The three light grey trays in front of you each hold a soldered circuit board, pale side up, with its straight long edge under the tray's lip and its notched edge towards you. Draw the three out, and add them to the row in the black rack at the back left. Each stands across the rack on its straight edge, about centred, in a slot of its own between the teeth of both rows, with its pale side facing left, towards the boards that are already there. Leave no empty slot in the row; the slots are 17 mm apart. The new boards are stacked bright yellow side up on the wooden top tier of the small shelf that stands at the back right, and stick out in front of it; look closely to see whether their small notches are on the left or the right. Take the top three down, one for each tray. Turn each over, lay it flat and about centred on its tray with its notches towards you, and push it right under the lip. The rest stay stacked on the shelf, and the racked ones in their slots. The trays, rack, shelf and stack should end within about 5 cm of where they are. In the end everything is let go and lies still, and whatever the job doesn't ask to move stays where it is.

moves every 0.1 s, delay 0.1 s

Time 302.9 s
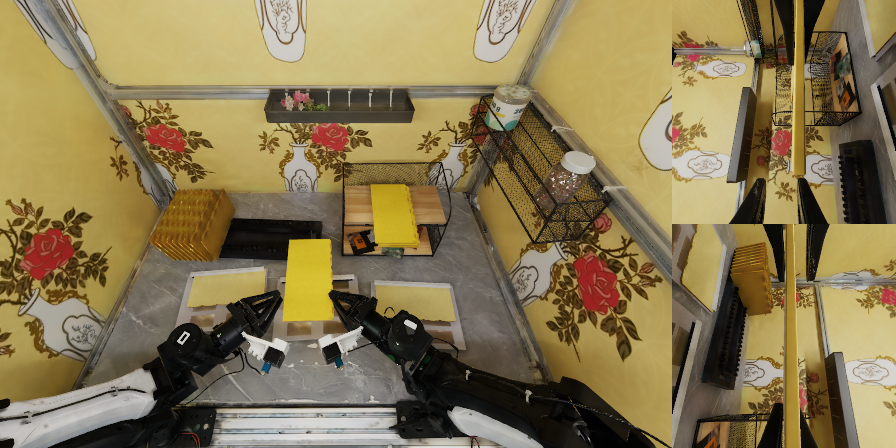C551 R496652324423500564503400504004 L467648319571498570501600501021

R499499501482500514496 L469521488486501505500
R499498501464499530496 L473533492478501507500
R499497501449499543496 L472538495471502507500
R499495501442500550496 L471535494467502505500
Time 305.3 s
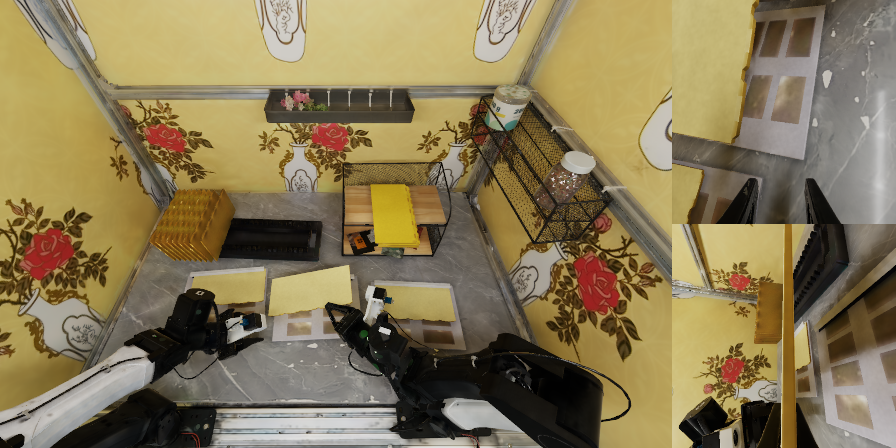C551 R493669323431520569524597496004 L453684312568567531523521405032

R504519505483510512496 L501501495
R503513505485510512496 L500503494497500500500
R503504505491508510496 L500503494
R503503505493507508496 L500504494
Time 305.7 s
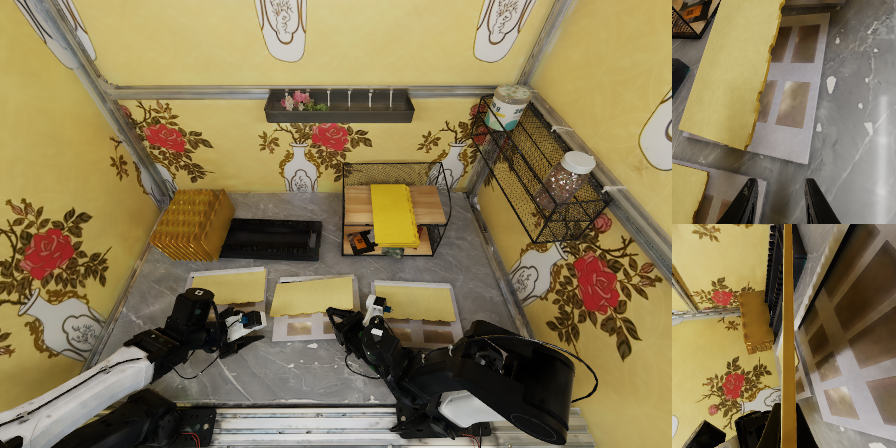C551 R493677324434527570515596476004 L454683312568565532525521405032

R502503505494506507496 L499504495
R502505505494506506496 L499504496
R501506505493506506496 L499502498
R501505505494506506496
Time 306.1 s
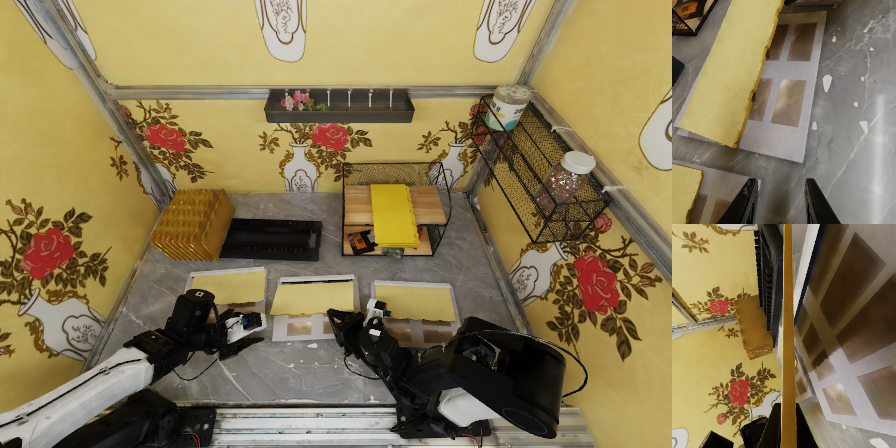C551 R494679324435530570509594468004 L454684311568566531525519405032

R501503505495506506496
R500500505497505504496
R500496506499504504496
R500495506501504502496
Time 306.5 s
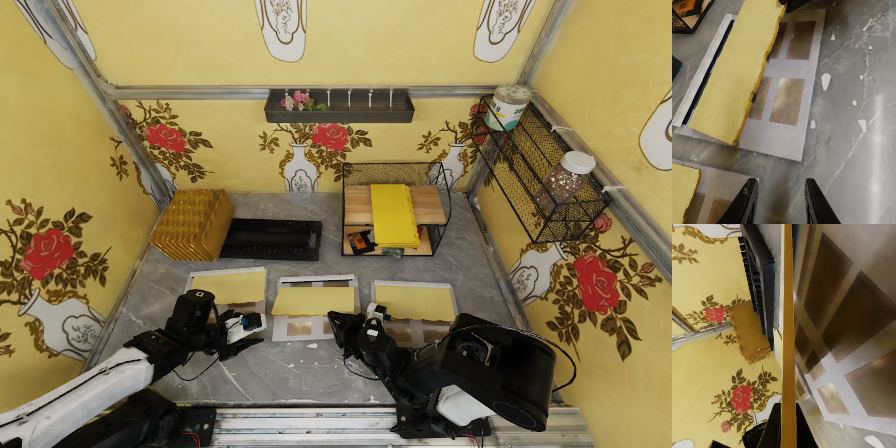C551 R494682324436533570505592461004 L454684311568567530525519405032

R501497505501503501496
R501497505502503501496
R501497505502503501496
R501497504502503501496
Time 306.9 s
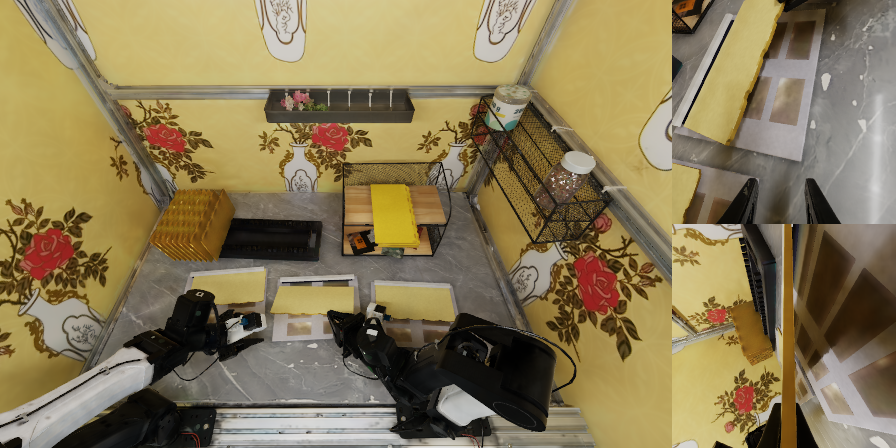C551 R494681324436532570504592461004 L454684311568567530524519405032

R501497503
R500497502
hold
hold
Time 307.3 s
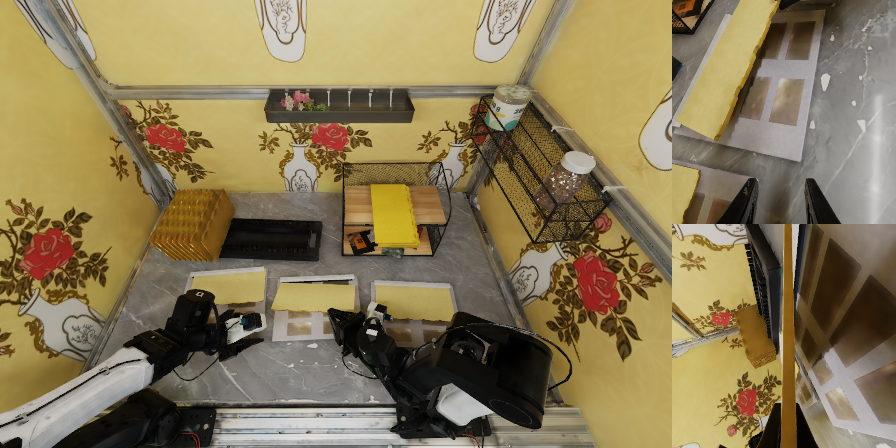C551 R494681325438531572502593462004 L454684311568567530524518405032

hold
hold
hold
R499506504496499500496
R498511508494498502496
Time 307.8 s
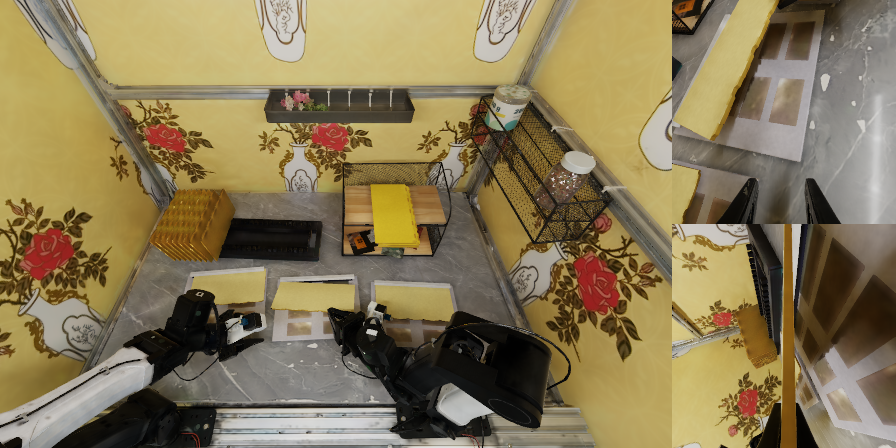C551 R494680326438530572502593463004 L454684311568567530524518405032

R497514507494498502496
R498514503495497501496
R497507498497497502514
R497504497498497502506
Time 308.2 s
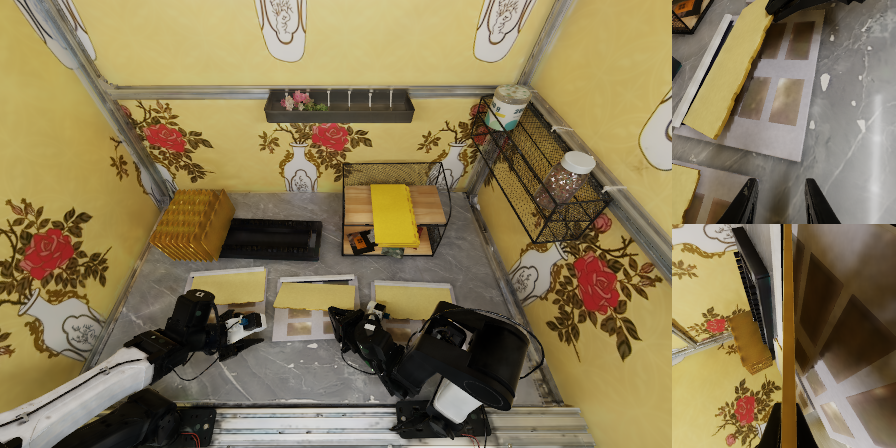C551 R494684328438534571501591458005 L454684311568567530524518405032

R498505496498493497507
R500507496498488492500
R500509495497483487506
R500512493497479483505
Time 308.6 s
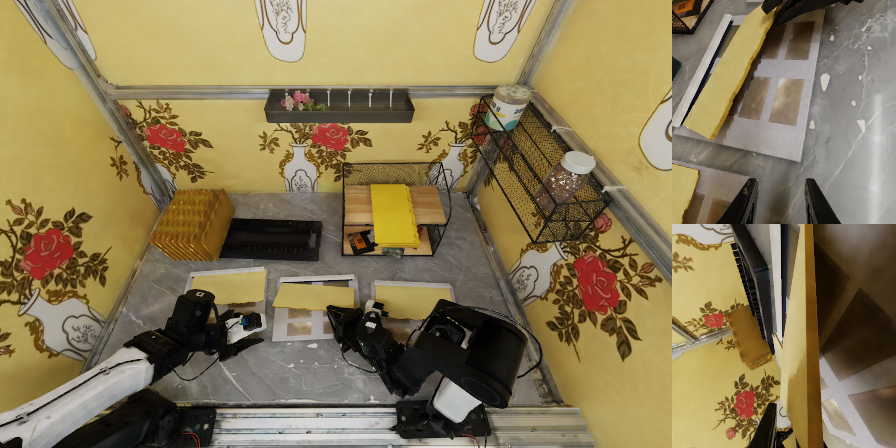C551 R493684328435534569503591458013 L454684311568567530524518405032

R499519488496476479505
R500527484494475476500
R501531482493474475500
R502530481493474476500
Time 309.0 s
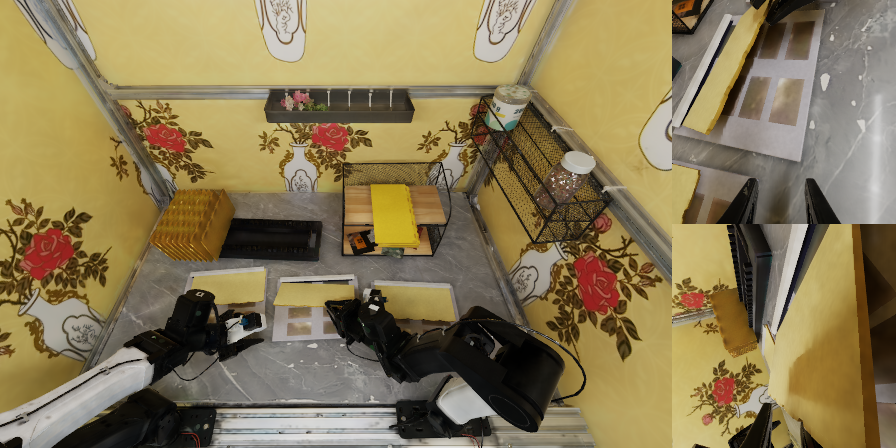C551 R492684329430542558522590461019 L454684311568567530524518405032

R503529481493474476500 L511501505500500500505
R504528481493474477500 L521503511500500500505
R505527480493475477500 L529502517501500499506
R507529479493475477500 L531497526503497498500
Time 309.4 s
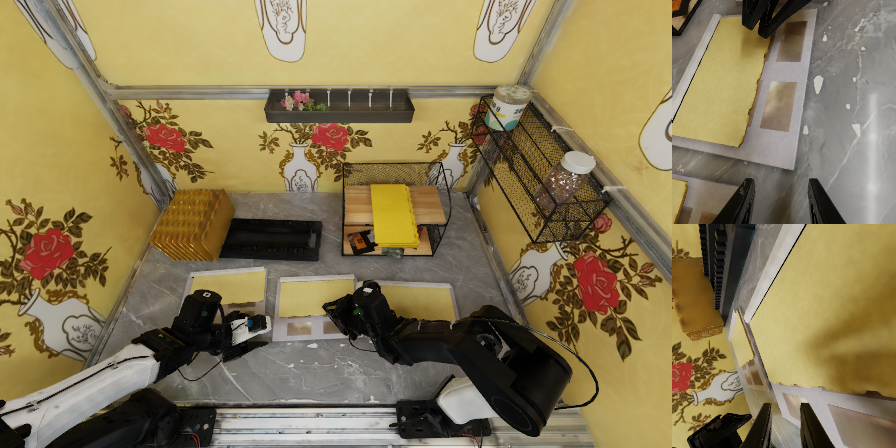C551 R491688329429556543546583467019 L457687310568568526521516403038

R513527478492481482500 L532492531506495498506
R520525479492487487500 L534490532506495497500
R524521480492492491500 L534492531505495497505
R523515481493494494500 L533494530504495498500
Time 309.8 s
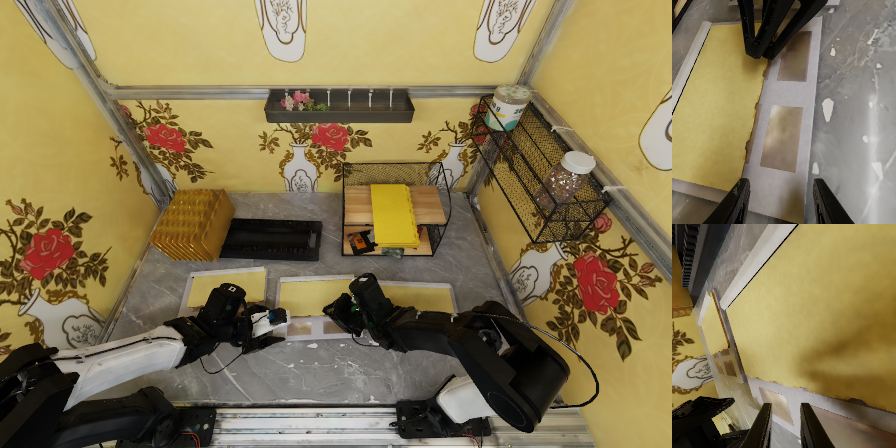C551 R492691328432566533561575474019 L467689315568569524519515403044

R518512481494495496500 L522494523504495498500
R518510480494495497500 L520494521504495498500
R518509480493495497500 L518495519504495498500
R519509480493496497500 L521497519503496499500
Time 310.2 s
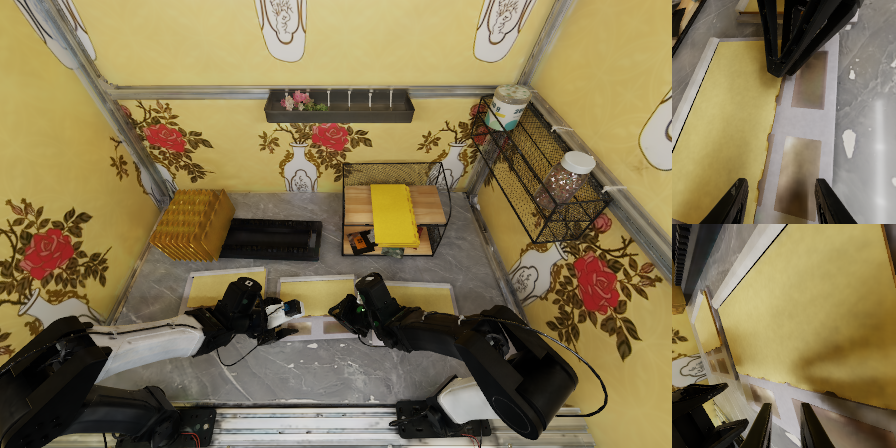C551 R496692327433567532562574475019 L474689320569568526520517404046

R515509481493496497500 L515496516503496499500
R514511479493496497500 L513495515503496499507
R515511480493496497500 L511495513502496499507
R516510480493497497500 L512497512502496499500
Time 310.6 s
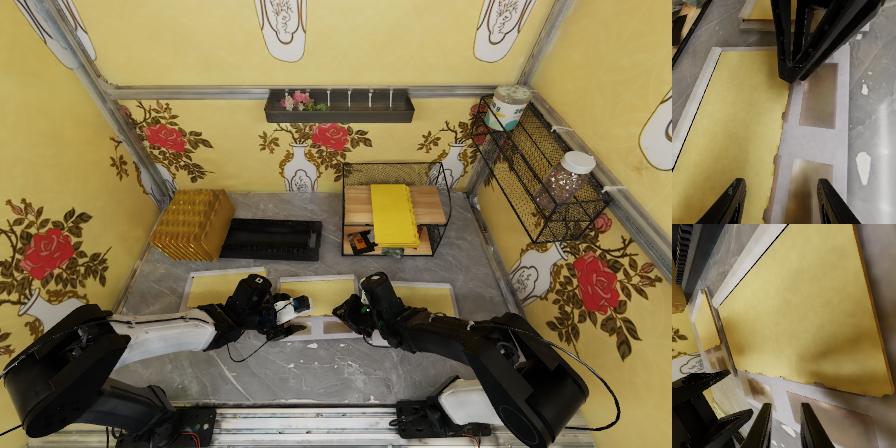C551 R498691326433567531563574476019 L479690323569567527521517404051

R515509481493497498500 L511497512502497499500
R513509480493497498500 L510497511502497499500
R513510480493497498500 L511497512502497499500
R513510480493497498500 L511496511502497499500
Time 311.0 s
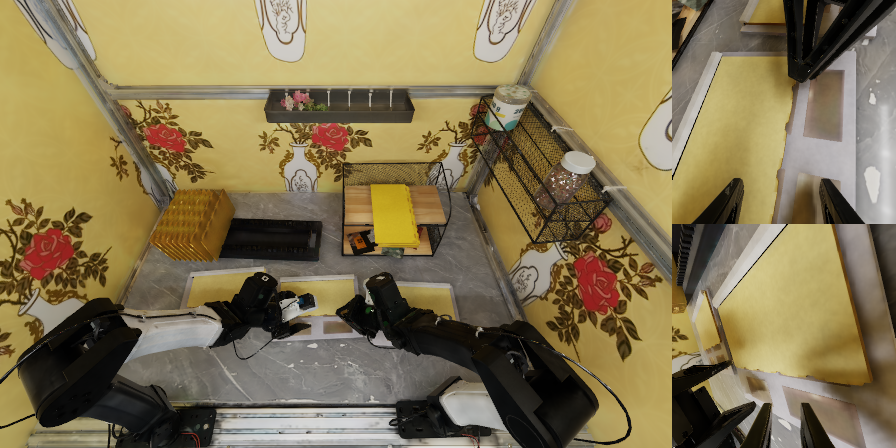C551 R501690326433567532563574476019 L481690325569567527521517404053

R512511481493497498500 L509496509502497499500
R510511482493497498500 L505496508502497500500
R508512482493496498500 L503497507502497500500
R508511483493497498500 L503497507501497500500
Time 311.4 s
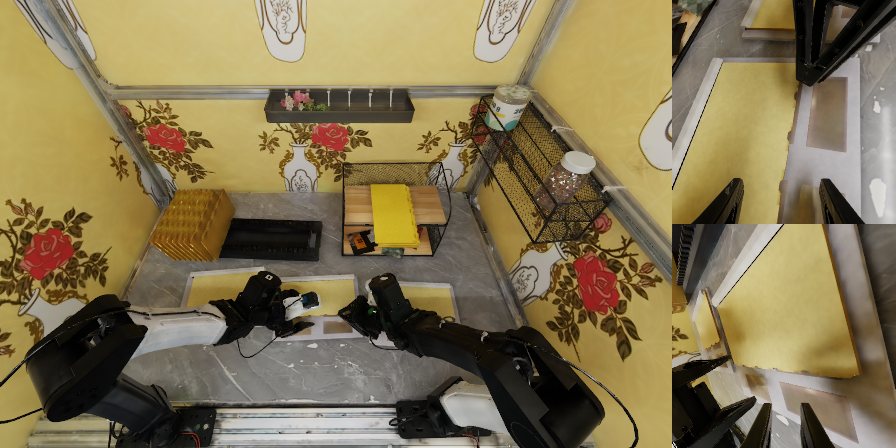C551 R502690325433567531563574476019 L483690326569567528521518404053

R508511483493497498500 L503497506501497500500
R507511483493497498500 L503497506501497500500
R506510485494497498500 L502498505
R504507490496498498500 L500500503
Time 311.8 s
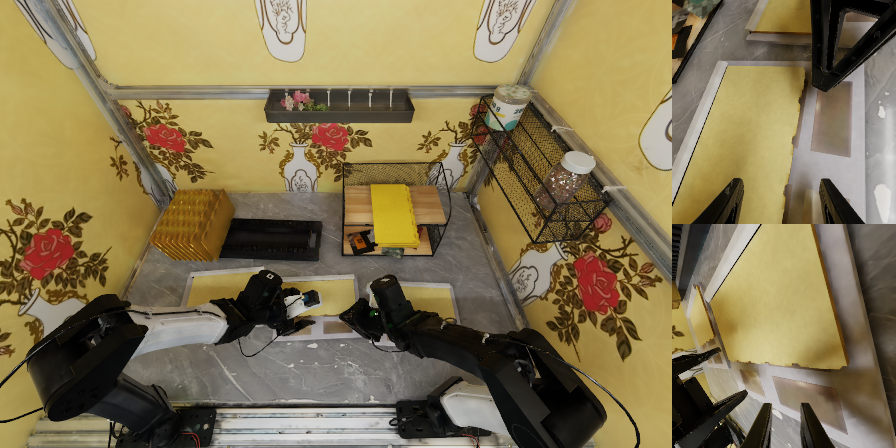C551 R503691323433569528564573474019 L484689327569567529523519404053

R502503495
R501501498
hold
hold
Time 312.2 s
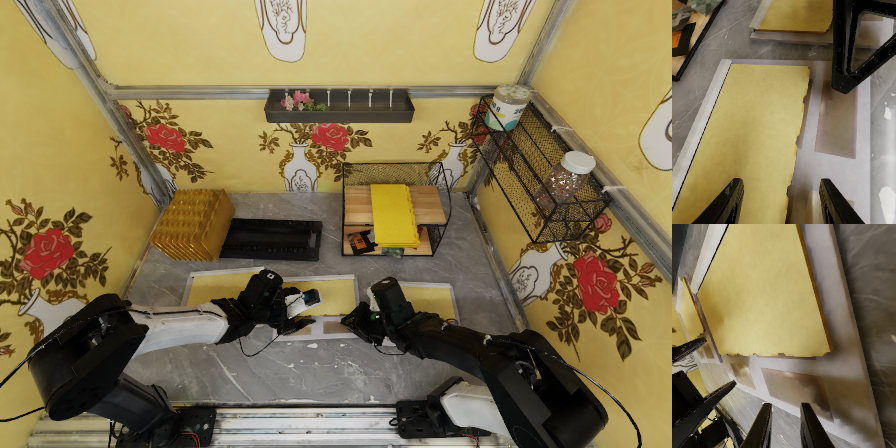C551 R504693320434571525565571473019 L484689328568567530524519405053

hold
R499502501 L501506506
R499505501 L502512513
R499508501 L501513512
R499509503 L501509509501501498500
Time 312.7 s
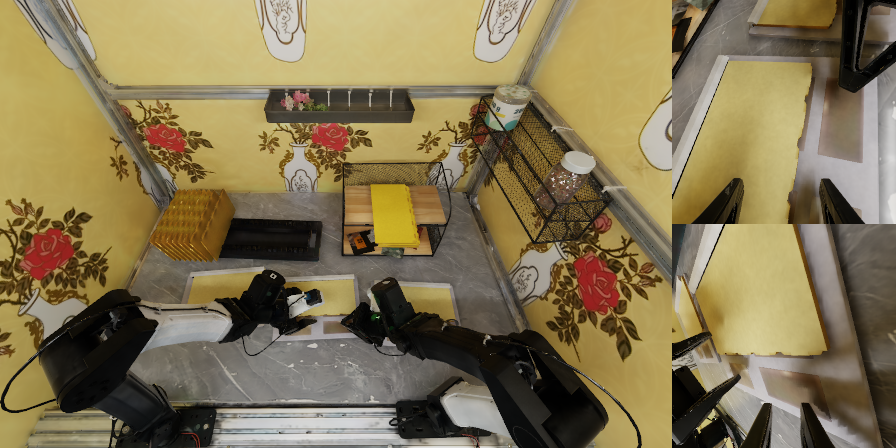C551 R504693320434571525565571473019 L484692329567568530524518405053

R500509502 L500504506502502497500
R501507502 L501504504502502497500
R502507501 L498504507
R503508500 L496502511
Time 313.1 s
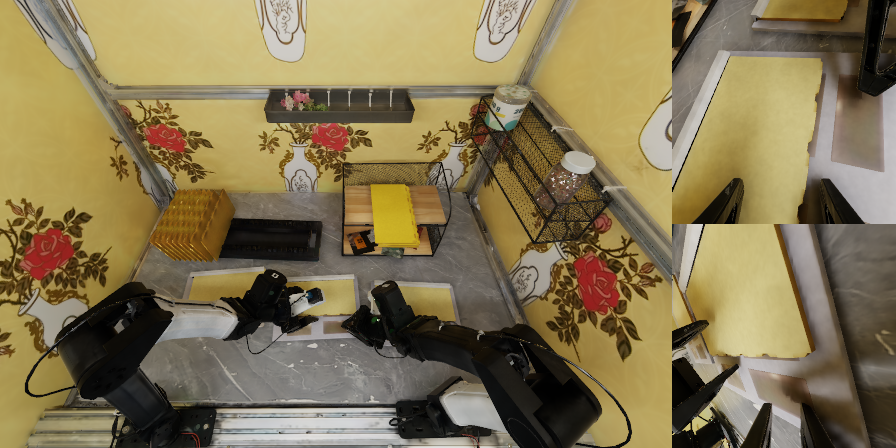C551 R504696319434571525565571473019 L485695331568567531525518405053

R504508499 L495501514
R504509499 L495500517
R504509499 L494501517
R504510499 L492501517
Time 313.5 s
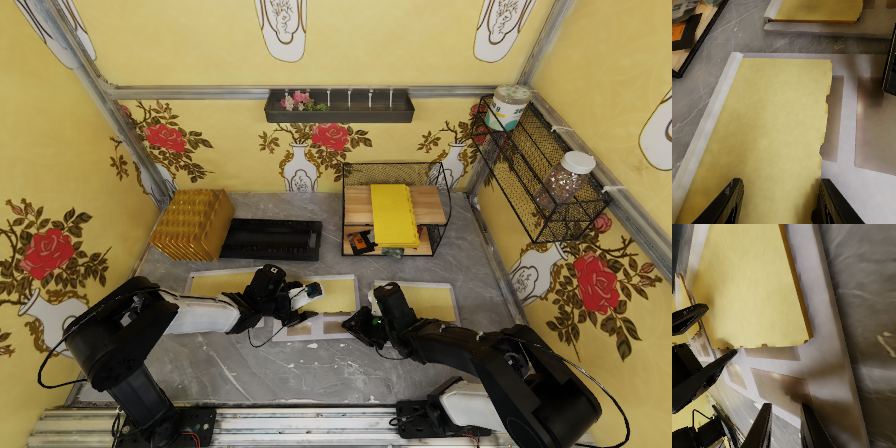C551 R504696319432568526564573475019 L485695335569565531525518405053

R504510498498501498500 L491501517
R505510498498501498500 L490500518
R505511497498501497500 L490499516502499502500
R505511496498501497500 L491499516503498502500
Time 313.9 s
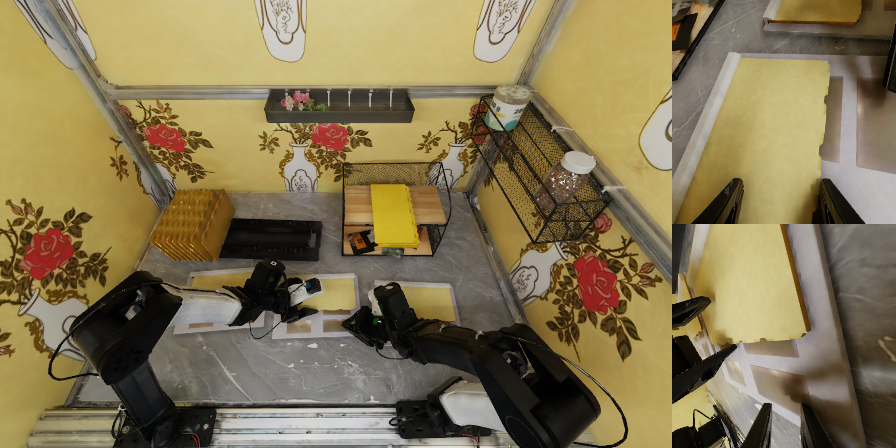C551 R504696320431568526563574475019 L485695337571565526521515403053

R505511495497501497500 L493499506503498502500
R506512495497501497500 L495498496503497502500
R504503497497502496500 L496496489503497502500
R503496498497501496500 L496495485503497502500
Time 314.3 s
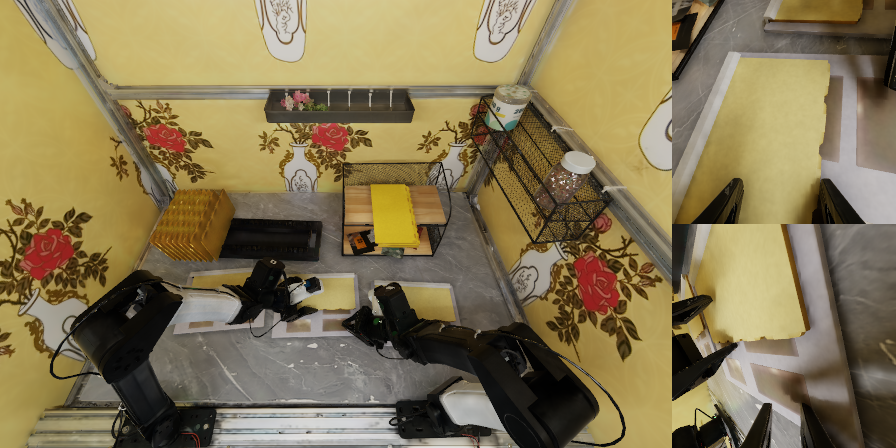C551 R504696320430567527562575476019 L485695337571566527522516404053

R502491499497502496500 L497495483502498502500
R499481502497501497500 L498484484
R494470506 L498474484
R493472509 L497477488
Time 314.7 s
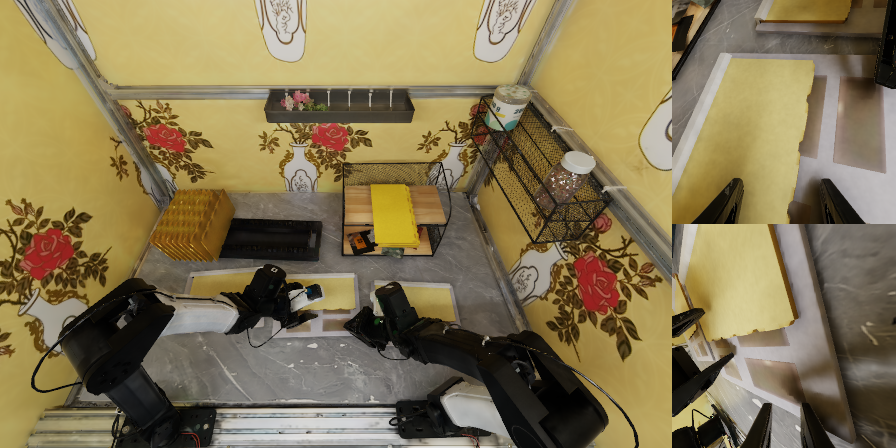C551 R506694319433570524565571473019 L485693333569566529522519404053

R494480506 L495488491
R498492502 L492503493497499502500
R498494502 L492507493496499503500
R496491505 L493506494497499502500
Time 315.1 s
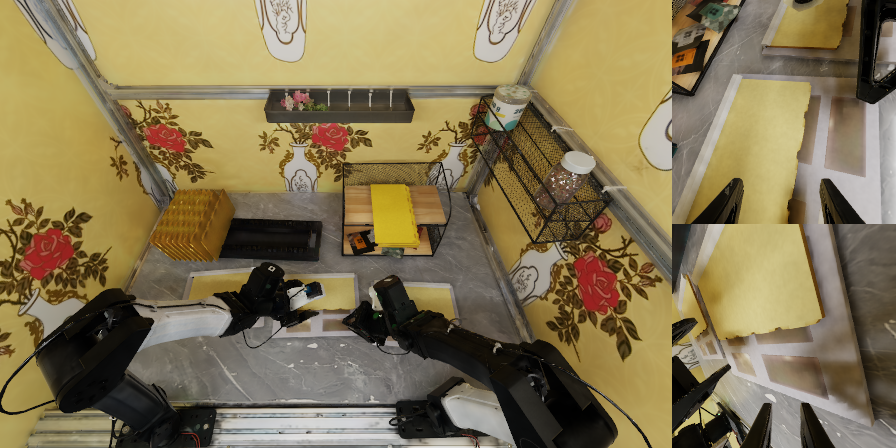C551 R505691319434571523565570472019 L486687332570564531523521405053

R496490506503501501500 L493505494497499502500
R495490506503501501500 L494503495
R496491506503501502500 L496500497
R498494504 L498497500
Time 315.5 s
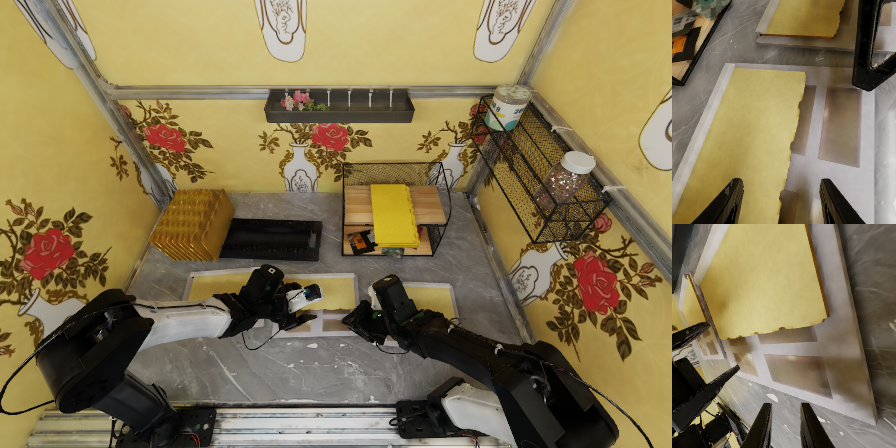C551 R504689320434571524565571473019 L484689330569566530523518405053

R499497502 L500497501
R499498502
R500499502
R500499502
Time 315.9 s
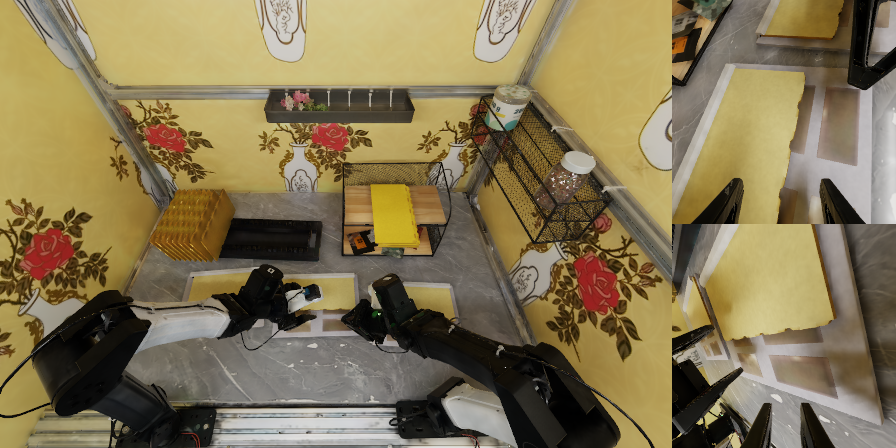C551 R504689320433570525565571473019 L484688330569566530524518405053

R499499502
R499499502
hold
hold
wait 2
